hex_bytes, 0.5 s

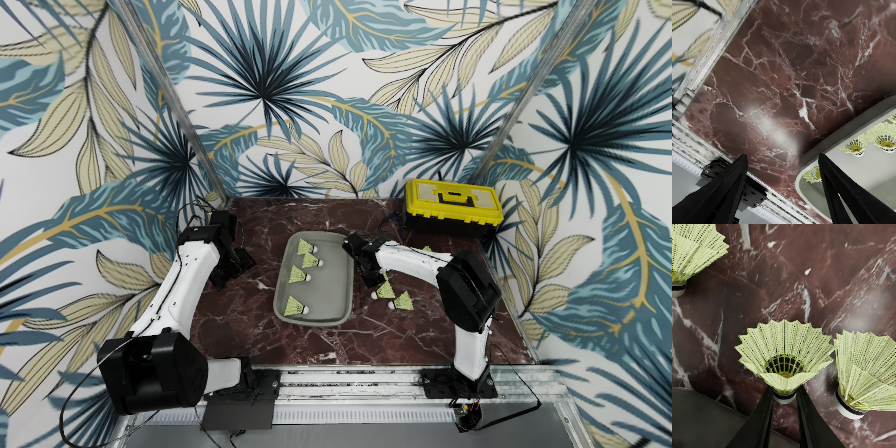R 137 768 362, 14 97 19, 37 13 -92, 24. L -289 639 302, -11 99 12, 71 0 71, 74. Camera 798, 1 78 62, 100 -2 0

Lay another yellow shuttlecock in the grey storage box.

8677B45CD832790461DF8800800800800800800386
